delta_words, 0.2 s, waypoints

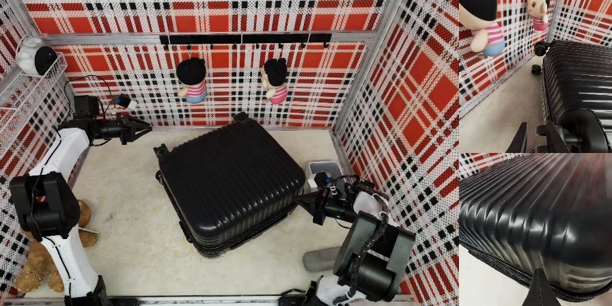R 209 719 403, -83 33 45, 52 18 83, 0. L -282 617 623, 84 35 42, 49 -15 -86, 19. Camera 885, 0 77 64, 100 1 0

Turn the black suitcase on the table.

R right 0 tipnear 1 L right 36 down 29 away 10 tipnear 13 cw 1 close 1
